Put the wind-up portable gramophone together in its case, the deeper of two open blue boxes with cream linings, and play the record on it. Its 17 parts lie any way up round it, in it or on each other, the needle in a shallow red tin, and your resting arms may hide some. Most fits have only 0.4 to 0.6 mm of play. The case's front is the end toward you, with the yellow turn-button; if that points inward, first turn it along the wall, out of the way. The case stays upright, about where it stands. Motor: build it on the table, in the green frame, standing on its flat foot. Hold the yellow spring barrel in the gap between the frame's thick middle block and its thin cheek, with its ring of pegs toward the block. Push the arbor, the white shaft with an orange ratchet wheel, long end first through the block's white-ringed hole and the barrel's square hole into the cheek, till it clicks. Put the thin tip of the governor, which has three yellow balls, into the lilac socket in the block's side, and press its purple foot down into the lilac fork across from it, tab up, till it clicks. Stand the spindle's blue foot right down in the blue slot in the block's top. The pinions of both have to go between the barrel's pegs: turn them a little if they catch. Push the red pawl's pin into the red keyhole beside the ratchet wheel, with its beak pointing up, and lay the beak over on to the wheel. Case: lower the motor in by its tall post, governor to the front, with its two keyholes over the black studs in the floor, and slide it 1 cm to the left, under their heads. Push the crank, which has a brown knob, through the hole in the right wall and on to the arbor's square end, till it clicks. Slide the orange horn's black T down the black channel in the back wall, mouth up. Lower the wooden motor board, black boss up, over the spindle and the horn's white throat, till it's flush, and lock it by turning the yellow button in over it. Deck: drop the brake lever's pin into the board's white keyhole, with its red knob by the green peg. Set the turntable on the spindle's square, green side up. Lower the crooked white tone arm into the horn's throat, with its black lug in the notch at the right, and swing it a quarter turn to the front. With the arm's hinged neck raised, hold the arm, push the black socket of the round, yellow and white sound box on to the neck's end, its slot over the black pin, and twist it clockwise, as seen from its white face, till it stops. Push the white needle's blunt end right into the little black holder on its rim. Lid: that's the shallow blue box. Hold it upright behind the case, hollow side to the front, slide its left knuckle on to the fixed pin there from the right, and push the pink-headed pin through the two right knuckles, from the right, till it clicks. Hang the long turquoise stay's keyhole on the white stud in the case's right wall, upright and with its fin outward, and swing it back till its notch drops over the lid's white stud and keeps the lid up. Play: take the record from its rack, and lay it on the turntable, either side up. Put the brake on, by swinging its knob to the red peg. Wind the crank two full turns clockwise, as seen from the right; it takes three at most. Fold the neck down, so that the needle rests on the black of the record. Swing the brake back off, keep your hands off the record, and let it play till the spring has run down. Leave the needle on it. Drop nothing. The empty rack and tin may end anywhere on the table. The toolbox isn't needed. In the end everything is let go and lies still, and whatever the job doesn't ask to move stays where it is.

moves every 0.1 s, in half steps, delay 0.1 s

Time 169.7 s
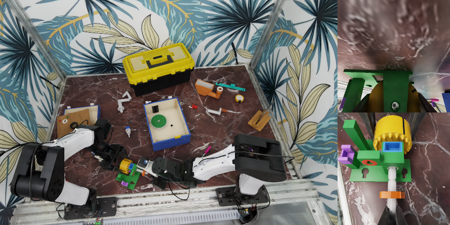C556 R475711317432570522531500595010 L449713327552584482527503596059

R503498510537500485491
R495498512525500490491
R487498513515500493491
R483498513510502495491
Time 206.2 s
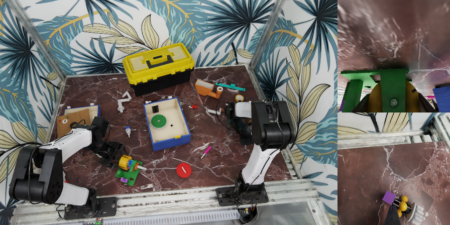C556 R602713354569569478487482403000 L448712331552584490528494596059

hold
hold
hold
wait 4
R500500500500500500521
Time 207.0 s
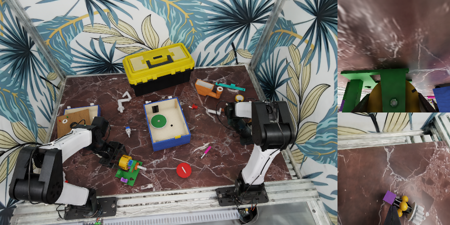C556 R602713354569569478487483402000 L448712331552584490528494596059

R500500498500500500521
R500500500500500500515
hold
hold
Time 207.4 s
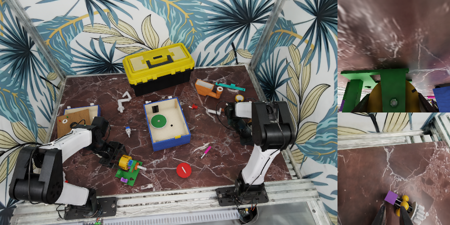C556 R602713354569569478487483402021 L448712331552584490528494596059

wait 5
R488488505
R473476508
R465462511
R457456510
R457456504496506502500
R456456498496506504500
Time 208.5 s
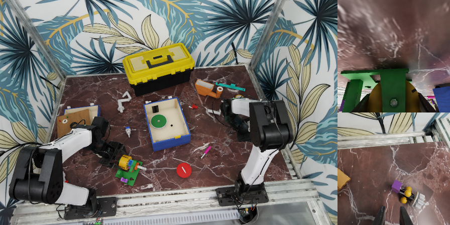C556 R597708358570569481489485402021 L448712331552584490528494596059

R469470489494508503500
R479484482492506503500
R490494481492506503500
R491498485494506503500
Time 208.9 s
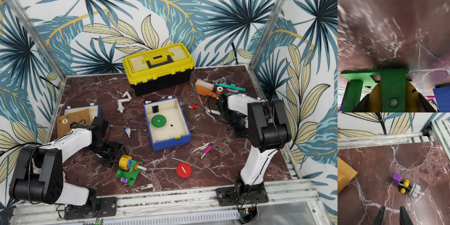C556 R594704359570569481488485402021 L448712331552584490528494596059

R491498489496504504500
R491500491496504504500
R491500493
R492500495
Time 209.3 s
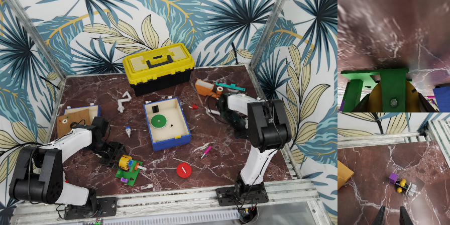C556 R593704358569569479486484402021 L448712331552584490528494596059

R496502498
hold
hold
hold
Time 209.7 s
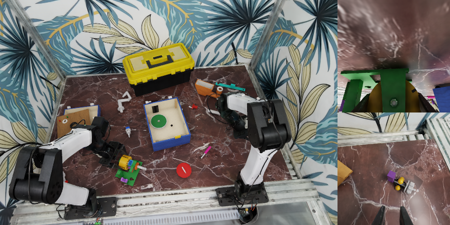C556 R593703357568569478486483402021 L448712331552584490528494596059

R506506495491496511500
R513508487482492525500
R522512482474480546500
R528512480471470562500
R523510484478456570511
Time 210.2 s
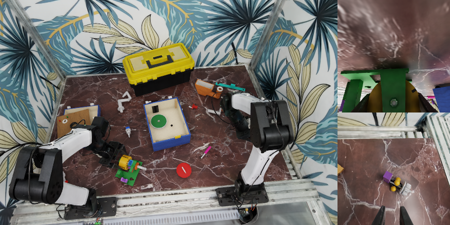C556 R595705355560575472491472404021 L448712331552584490528494596059

R517512489484446575511
R512514497492434574506
R512510505502426570500
R513504513513418563500
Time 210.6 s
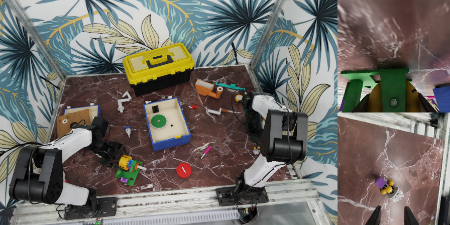C556 R600705352535590473519465408031 L448712331552584490528494596059

R514498519523414558500
R518492526532408547500
R520486530539406539500
R515486531540418525500
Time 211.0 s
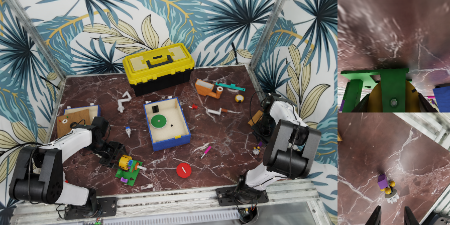C556 R603705351513598489556483419032 L448712331552584490528494596059

R513486531537430515500
R506494529528450506500
R504498526520468502500
R506500525516482499500
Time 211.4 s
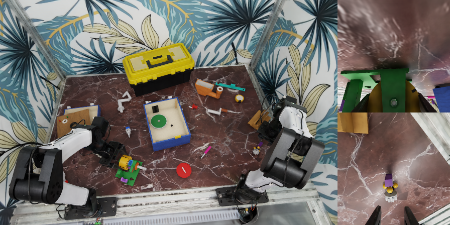C556 R603703352504600502578498437032 L448712331552584490528494596059

R508500521514488499500
R508500519514492497500
R508500519514494497500
R509500515512496497500
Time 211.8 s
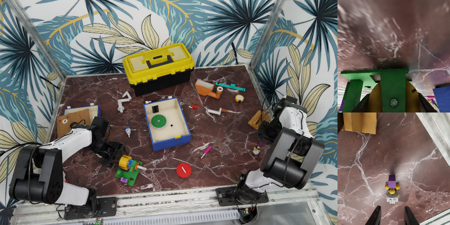C556 R603703353503600504581501441032 L448712331552584490528494596059

R507496513508498497500
R505498508506500499500
R502498504
hold
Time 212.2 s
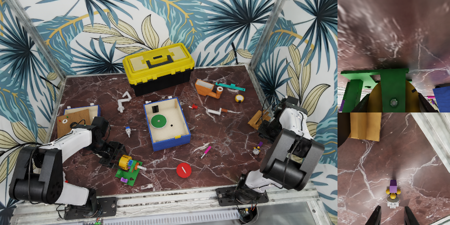C556 R604703355504600509582502443032 L448712331552584490528494596059

hold
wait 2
R502522500
R504540502
R506552504498502500500
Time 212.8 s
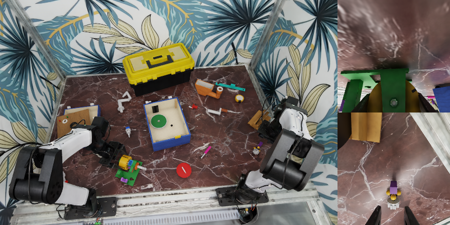C556 R604704355504599510582503442032 L448712331552584490528494596059

R505544508
R507538511
R507532511
R505532508
